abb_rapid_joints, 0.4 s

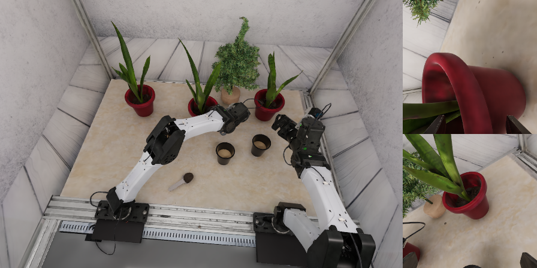R joints -1 53 35 -8 0 30, 328 -312 225, 90 -3 -43, -24 -86 -45, 95. L joints -50 140 118 -47 -52 11, 446 -22 108, 76 33 -56, -39 -46 -80, 54. Camera -174 -5 881, 55 3 -84, 7 -100 1
T_ROB_R: MoveAbsJ [-1.3,52.7,35.2,-8.0,0.1,29.7], vmax, fine, tool0;
T_ROB_R: g_MoveTo 95.4;
T_ROB_L: MoveAbsJ [-50.4,140.2,118.2,-46.8,-52.2,11.1], vmax, fine, tool0;
T_ROB_L: g_MoveTo 53.7;

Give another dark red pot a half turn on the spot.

T_ROB_R: g_MoveTo 95.3;
T_ROB_L: MoveAbsJ [-50.4,122.9,88.7,-14.0,-41.6,34.0], vmax, fine, tool0;
T_ROB_L: g_MoveTo 53.6;
